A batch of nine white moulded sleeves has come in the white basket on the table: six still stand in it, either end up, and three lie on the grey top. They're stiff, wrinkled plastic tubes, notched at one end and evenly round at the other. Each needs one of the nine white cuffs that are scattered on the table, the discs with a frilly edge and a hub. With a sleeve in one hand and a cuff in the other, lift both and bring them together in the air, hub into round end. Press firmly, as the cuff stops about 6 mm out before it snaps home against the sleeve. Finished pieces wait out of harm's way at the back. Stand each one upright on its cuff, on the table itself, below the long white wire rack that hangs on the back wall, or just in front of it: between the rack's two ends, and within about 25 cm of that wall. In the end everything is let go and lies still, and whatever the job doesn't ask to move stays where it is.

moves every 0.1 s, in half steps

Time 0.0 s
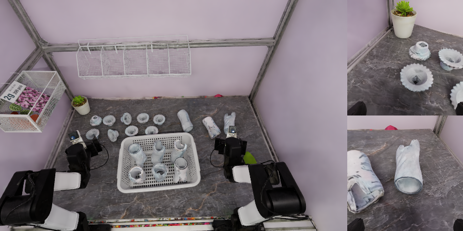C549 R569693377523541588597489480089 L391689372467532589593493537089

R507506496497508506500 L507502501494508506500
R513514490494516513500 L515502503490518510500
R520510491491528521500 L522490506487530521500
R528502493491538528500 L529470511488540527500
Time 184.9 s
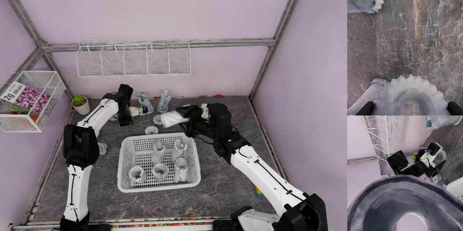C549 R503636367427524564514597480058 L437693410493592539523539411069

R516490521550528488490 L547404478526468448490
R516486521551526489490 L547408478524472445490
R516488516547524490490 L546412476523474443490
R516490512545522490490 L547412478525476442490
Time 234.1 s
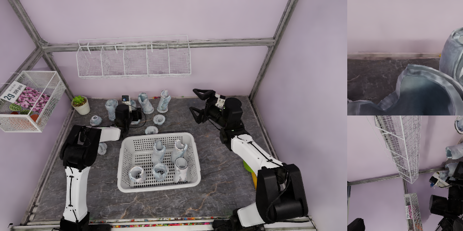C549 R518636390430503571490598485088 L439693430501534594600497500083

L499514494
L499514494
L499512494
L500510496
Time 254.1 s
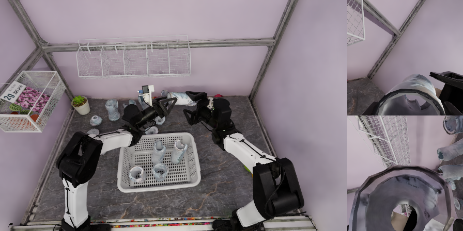C549 R512642393434510574491597479088 L500639395583474550528441424060

R492490527
R492490527
R491488528
R492490523
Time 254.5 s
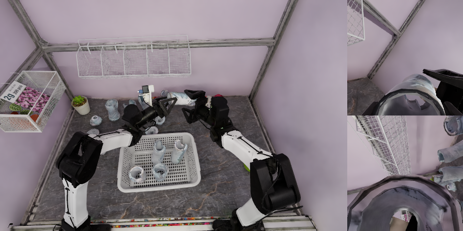C549 R510643395434510574491597478088 L500639395583474550528441424060

R496488518
R499488514
R501486513
R501486513 L500504500
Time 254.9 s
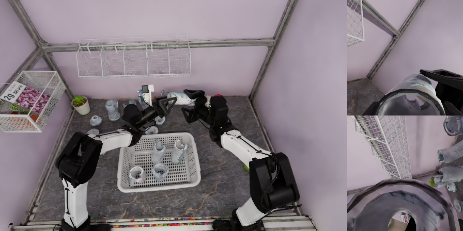C549 R510643396434510574491597478088 L500638395583474550528441424060

R500486512504502502460
R499490510504502502460
R501494506501500502460
R499498503501500502460
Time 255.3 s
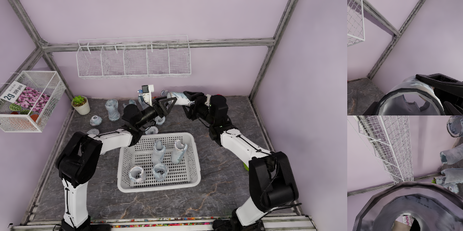C549 R510642397434509575490597479057 L500638395582474550528441424059

R499496503503500501460
R501496502503500501460
hold
hold
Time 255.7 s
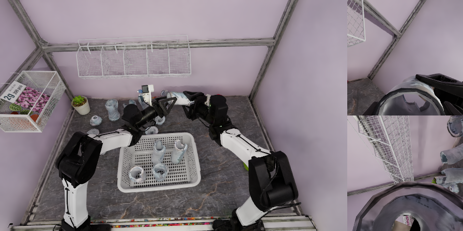C549 R510642397434509575490597479057 L500638395582474550528441424059

hold
hold
hold
L501500497500502500532
L502498496500504500532
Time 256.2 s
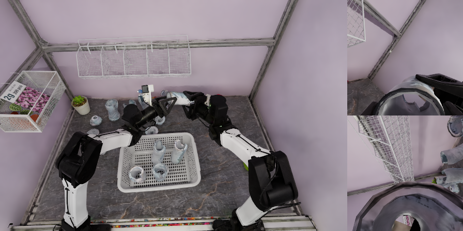C549 R510642397434509575489597479057 L500638395582474550528442424075

L490500487503504501527
R502496499 L477504481504504500500
R501496497 L453520474503502505500
L434534473501500511500
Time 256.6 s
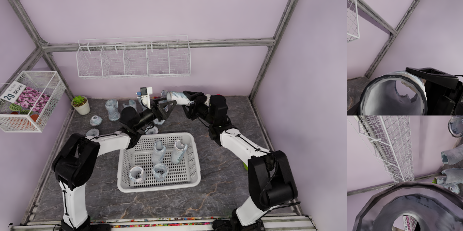C549 R510642397434509575489597479057 L498639390584474548526443423088

L433536483501498513500
L435540502505492525500
L445550513507490537500
L448558522507486549500
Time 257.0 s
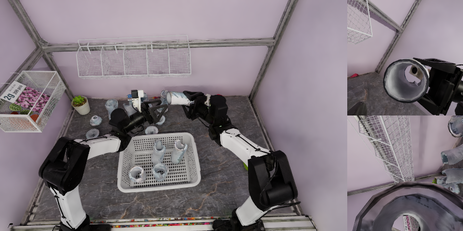C549 R510642397434509575489597479057 L488641389584480550535449422088

L448564530506484554500
L449566531505484557500
L449566531505486557500
L449560531505486557500
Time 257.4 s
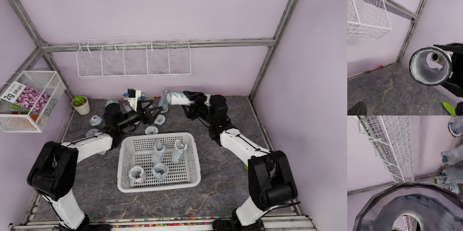C549 R510642397434509575489597480057 L481646392583498556552464422088

L447550532506486556500
L447542532509484557500
L444540534511484556500
L440548536504480555500
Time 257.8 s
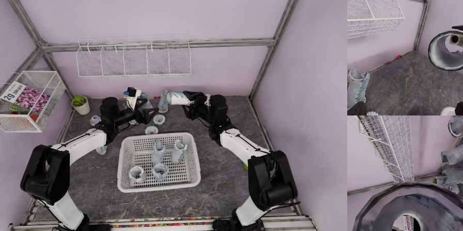C549 R510642397434509575490597480057 L475649395578513561562483424088

L437554538498478554500
L435564539489476554500
L435568539484474553500
L435572539478472551500
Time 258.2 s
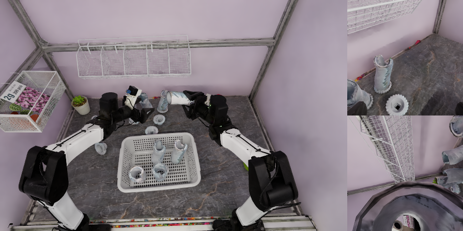C549 R510641397434508575489597480057 L468653399567530568572499430088

L434580537474470552500
R500504500 L440594536468472548500
L448612534460474548500
R500504500 L464636530451478544500
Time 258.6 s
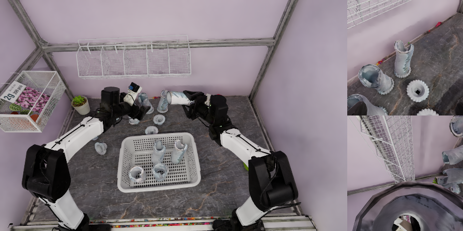C549 R510641397434508575489597480057 L461657405550547573579509440088

R500504500 L474648524444482539500
R500504500 L489650518442484535500
L501646513441486534500
L514642508444490527500
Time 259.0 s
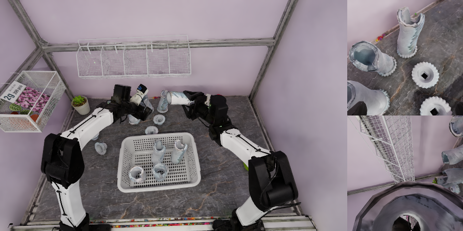C549 R510641397434508575489597480057 L463671410538567564581509443088

L521640504448492522500
L518630495454492517500
L518622495458494515500
L518608495464494514500
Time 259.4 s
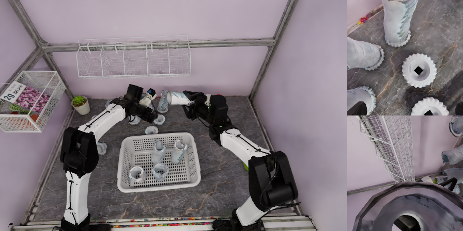C549 R510641397434508575490597480057 L469683412533578553581505442088

L516596500469494511500
L511590496471494510500
L508586493474496510500
L501576493477496508500
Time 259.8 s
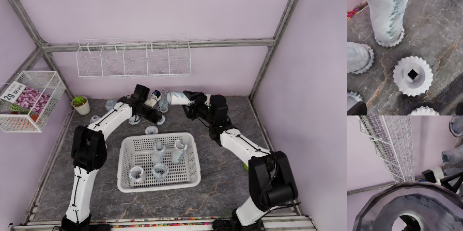C549 R510641397434508575490597480057 L473688413532582548581503441088

L497570495482496508500
L498566497483496507500
L501562502485496506500
L502564503485496506500
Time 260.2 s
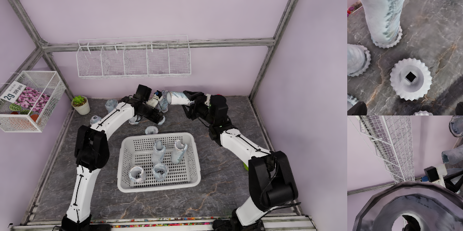C549 R510641397434508575490597480056 L475689414532582547581503441088

L502564503485496506500
L498566501485496506500
L494564497485496506500
L492562493485496506500
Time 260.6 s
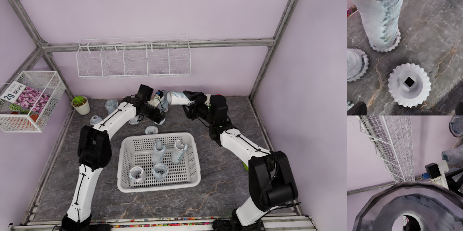C549 R510641397434508575490597480056 L476690415532582547581502441088

L489558493485496506500
L490558494485496506500
L489558493485496506500
L489558493485496506500
L489554493485496506500
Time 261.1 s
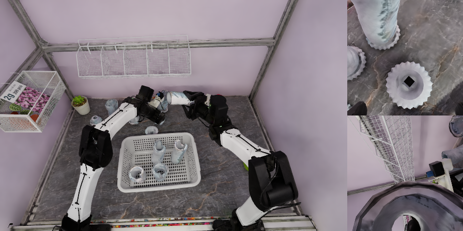C549 R510641397434508575490597480056 L476694415531584544581501441088

L492538493490498506500
L494514497
L497496502
L498490504
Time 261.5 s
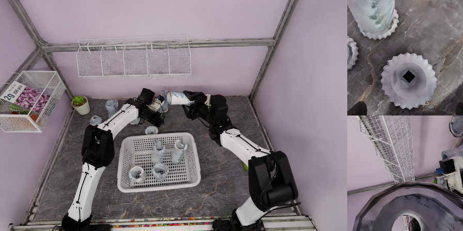C549 R510641397434508575490597480056 L475699414528587541581501442088

L500490504
L499492503
L501492502
L501492502
L501492502
L501492502
L499492503
L501492502
L505500509502498496500
L509506516
L513520523
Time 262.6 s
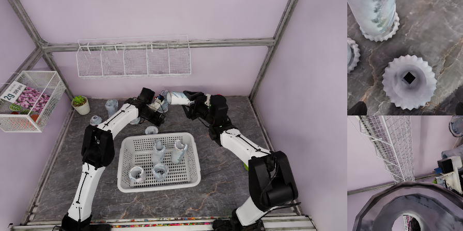C549 R510641397434508575490597480056 L476697415529586543581501442088

L517534525
L514558517
L508566507491500500500
L507560505491500500500
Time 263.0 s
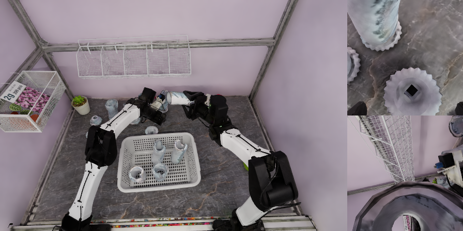C549 R510641397434508575490597480056 L477701418529585544582501442088

L510546506
L509540504
L507544501
L508546498494500501500
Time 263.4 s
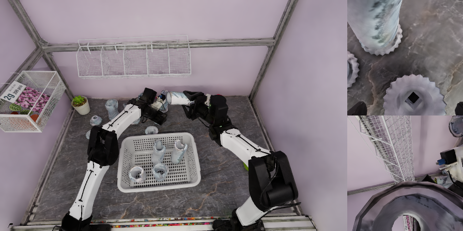C549 R510641397434508575490597480056 L478702420530585544582501442088

L508548498494500501500
L508548498494500501500
L509542500
L509538500
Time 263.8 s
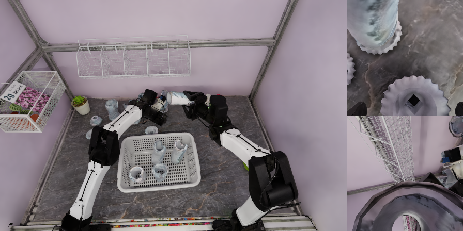C549 R510641397434508575490597480056 L478705420529585543582501442088

L508532498
L507530496
L507530496496500500460
L507528496496500500460
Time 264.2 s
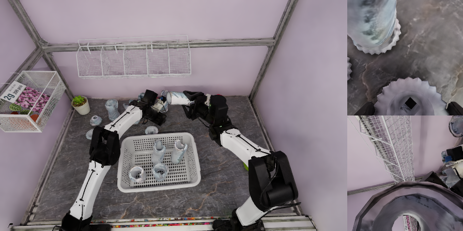C549 R510641397434508575490597480056 L478706420529585543582501442070

L505520497497500499460
L504518495497502499460
L502518496497502499460
L502518496496502500460
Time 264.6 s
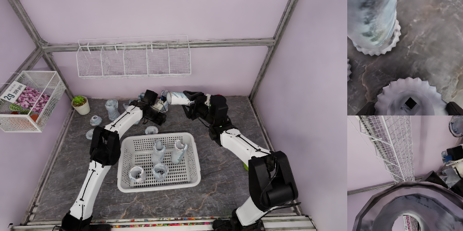C549 R510641397434508575490597480056 L478706420529585543582501443069

L502516495
L502516495
L501516493
L500516491
L501516493
L501516493
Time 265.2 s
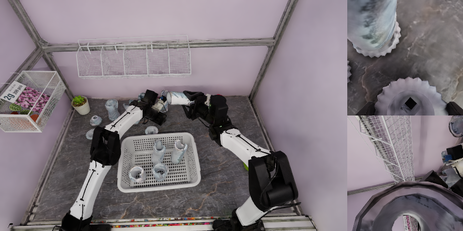C549 R510641397434508575490597480056 L479706421530585544582501443069

L501514493
L500514491
L498514492
L498516492
L500516491
L500514491
L498514492
R498494504508502498490 L499496498502500499490
R497488506516504496490 L499476503507500496490
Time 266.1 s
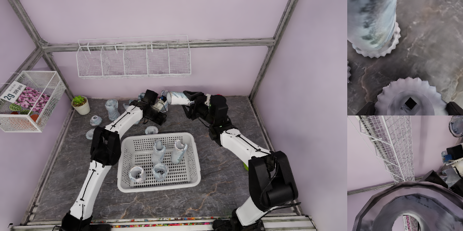C549 R510641397434508575490598481056 L479706421530585544582501443069

R493488508523506492490 L497448506515494489490
R487490510531506489490 L493418511521488484490
R484494509529506490490 L492408514521486481490
R482502508528506489490 L483388514525476475490
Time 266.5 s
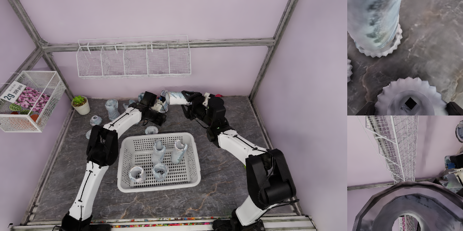C549 R508642398436504576494599490056 L479706420532582548584499445069

R480502509530506488490 L476370514528466468490
R481506506523504492490 L466354510530458464490
R487502505518504495490 L472358520529466470490
R495496503512502498490 L482358533531476478490
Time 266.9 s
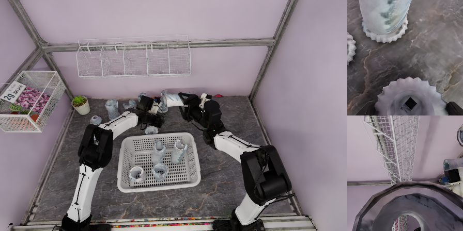C549 R505644398436502577499600497056 L477704416534578552590491456069

R495496503509502500490 L477348536536472475490
R495496503506502499490 L475358528532476480490
R497498502 L464348522535468476490
R497500502 L469346531537472479490
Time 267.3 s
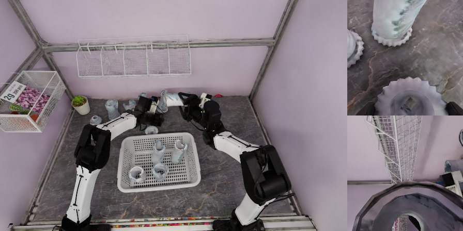C549 R505644398436501577499600499056 L476701416534575558592486464069

L471356530534478483490
R497500502 L467350530537472479490
R497498502 L467362528531476482490
L461350520535468476490
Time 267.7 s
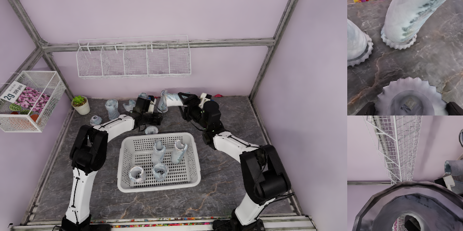C549 R505644399437501577500600499056 L474698416533571563594482471069

L466352526535472480490
L468358525532478484490
L466348526537472479490
L469358522533476481490
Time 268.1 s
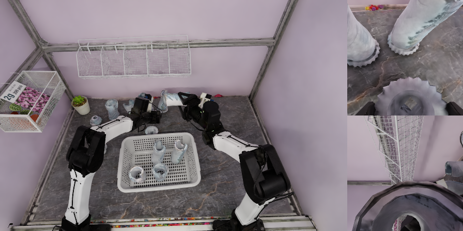C549 R505644399437500578500600500056 L472694416531567568595478478069

L465344515539474471490
L472346520539478476490
L474356519535482480490
L472342520541480475490
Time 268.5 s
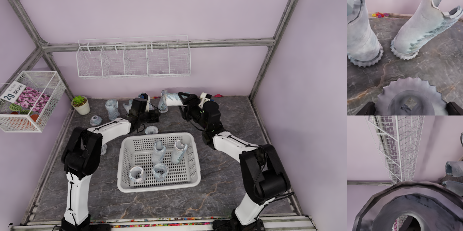C549 R505644399437500578500600500056 L471690415531561573595472482069

L472352516537482477490
L472360516535484480490
L470342512542484472490
L469350511539486476490
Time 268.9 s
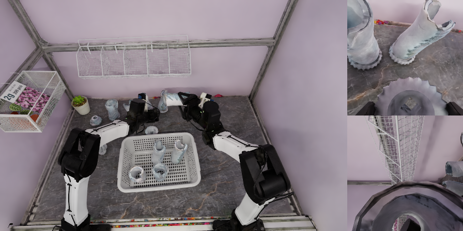C549 R505644399437500578500600500056 L471687414533556576593467484069

L471358510535488480490
L475360521532490484490
L473348509538488474490
L471356505537488477490
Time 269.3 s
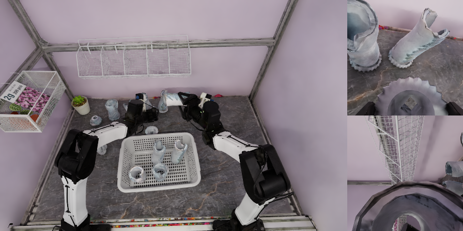C549 R505644399437500578500600500056 L470684414534551579592463485069

L471358505535490480490
L470342503542488472490
L471352502538490474490
L466340492542488465490
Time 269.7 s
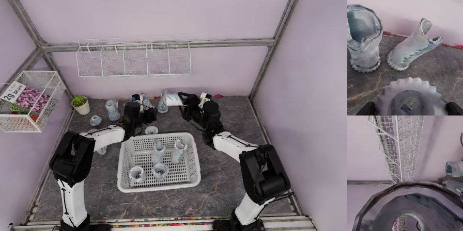C549 R505644399437500578500600500056 L469681412535544582589457485069

L470344501541490470490
L471354502536490475490
L474346494540494468490
L474358491535494473490
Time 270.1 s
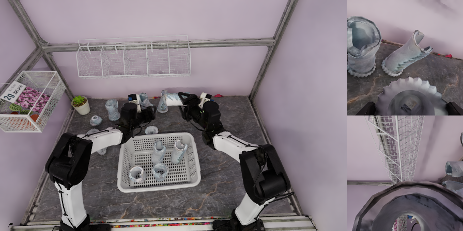C549 R505644399437500578500600500056 L468676411537537585585450484069

L472350479539496464490
L476350490538494469490
L479346475540500461490
L481352483537500468490
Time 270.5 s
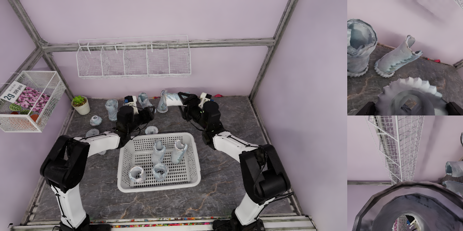C549 R505644399437500578500600500056 L468672407542528586579441481069

L482350469540504461490
L482354480537502468490
L482350469540506461490
L481356479537502468490
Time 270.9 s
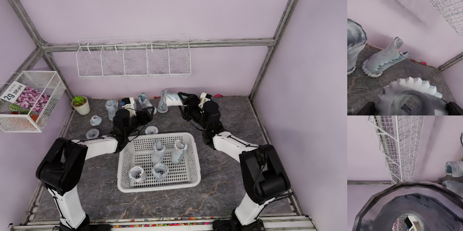C549 R505644399437500578500600500056 L468669404548519586570433476069

L480352465540506461490
L479358475537502468490
L482356460537506460490
L488352450536510454490
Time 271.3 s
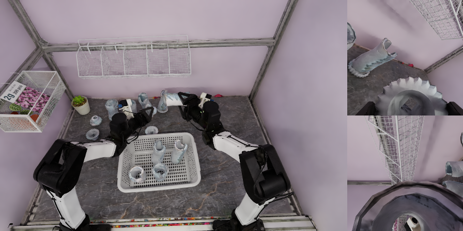C549 R505644399437500578500600500056 L469665400553509584560426470069

L486360455536508461490
L494358446534512458490
L504358434533516453490
L508364422533520449490
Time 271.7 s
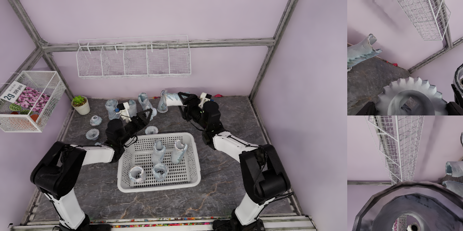C549 R505644399437500578500600500056 L470662393559499581546418465069

L512366424533520449490
L511368434533518456490
L510382448530516460490
L508400461526514465490
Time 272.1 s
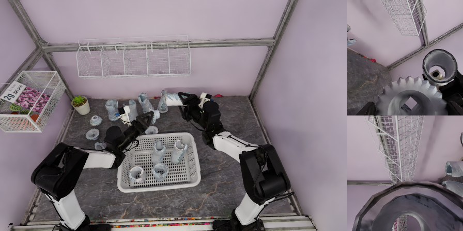C549 R505644399437500578500600500056 L474656386565485574528413458069

L507414468522512467490
L502432476517510474490
L497438483517506481490
L491440489517502486490
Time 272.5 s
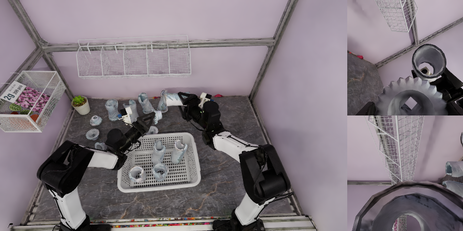C549 R505644399437500578500600500056 L477656384568479570518412457069

L491444492516500488490
L493448495515498489490
L494446497516498491490
L493440495516498491490
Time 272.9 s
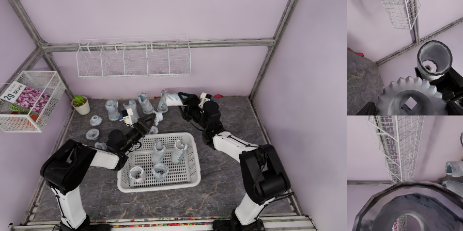C549 R505644399437500578500600500056 L478658384568480570517411458069

L490434494517496490490
L490428494517496490490
L488428495517496490490
L488428495519496489490
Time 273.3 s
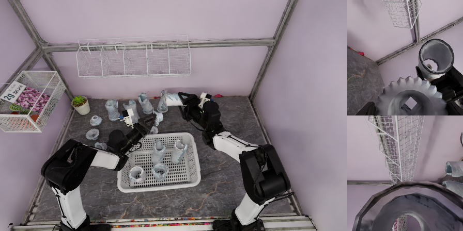C549 R505644399437500578500600500056 L478659384569480570517411458069

L486428496519496489490
L486430496517496490490
L488436495517496493490
L491448496513496495490
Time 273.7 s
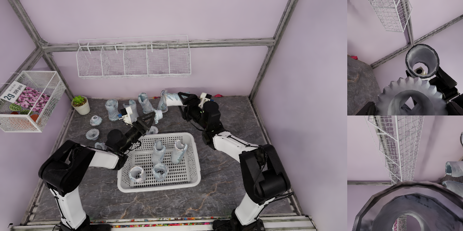C549 R505644399437500578500600500056 L478652383568474569514413453069

L493470499507498496490
L495496503
L498510504
L499512503
L499512503
L499510503
L501510502
L501510502
L501510502
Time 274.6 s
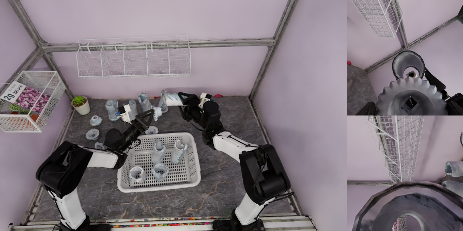C549 R505644399437500578500600500056 L477649383567471568513414450069

L501510502
L501508502
L500506500
L500506500
